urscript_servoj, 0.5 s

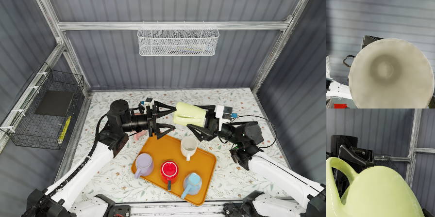R joints 27 65 37 51 -41 11, 248 -52 379, 31 90 31, 94 -34 6, 77. L joints -28 69 57 10 56 -95, 246 25 370, 12 -99 -2, 11 0 99, 97. Camera -118 60 882, 63 -1 -78, -2 -100 -1
servoj([0.4752, 1.1327, 0.6532, 0.8968, -0.7193, 0.1995]) # right
rq_move(53) # right
servoj([-0.4812, 1.2013, 1.0023, 0.1821, 0.9713, -1.6610]) # left
rq_move(1) # left

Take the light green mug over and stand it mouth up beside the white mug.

servoj([0.4747, 1.1336, 0.6548, 0.8995, -0.7234, 0.1966]) # right
rq_move(160) # right
servoj([-0.5328, 1.2805, 1.0655, 0.2400, 0.9048, -1.6484]) # left
rq_move(0) # left
